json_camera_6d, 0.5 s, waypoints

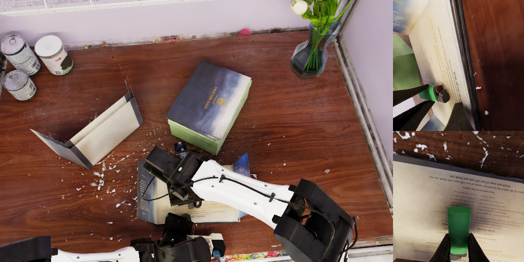R -17 160 849, -1 30 95, 98 -20 7, 23. L -27 223 835, 24 -31 92, -17 92 36, 0. Camera 874, -2 -43 -90
{"right": {"position": [-0.017, 0.160, 0.849], "rotation": [-0.216, -0.931, 0.294, 0.976, -0.205, 0.071], "gripper": 0.023}, "left": {"position": [-0.027, 0.223, 0.835], "rotation": [0.955, 0.247, -0.166, -0.175, 0.918, 0.357], "gripper": 0.000}}

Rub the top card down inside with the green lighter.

{"right": {"position": [0.035, 0.160, 0.850], "rotation": [-0.235, -0.915, 0.329, 0.966, -0.259, -0.029], "gripper": 0.000}, "left": {"position": [-0.047, 0.240, 0.848], "rotation": [0.951, 0.288, -0.111, -0.245, 0.923, 0.297], "gripper": 0.000}}
